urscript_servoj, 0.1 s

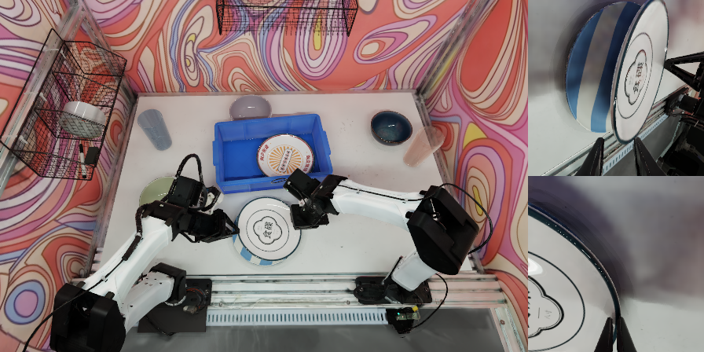R joints 50 96 56 -43 -6 42, 185 -57 38, 1 19 -98, 13 -97 -19, 3. L joints -18 58 31 -46 38 -29, 147 143 92, 3 -67 -74, 7 -74 67, 27. Camera -113 47 896, 48 1 -88, -1 -100 -1
servoj([0.8686, 1.6670, 0.9846, -0.7472, -0.1131, 0.7399]) # right
rq_move(247) # right
servoj([-0.3119, 1.0071, 0.5482, -0.8029, 0.6668, -0.4974]) # left
rq_move(178) # left

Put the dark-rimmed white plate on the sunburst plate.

servoj([0.8677, 1.6683, 0.9833, -0.7537, -0.1118, 0.7386]) # right
rq_move(248) # right
servoj([-0.3645, 1.0427, 0.5198, -0.6802, 0.6052, -0.6107]) # left
rq_move(176) # left
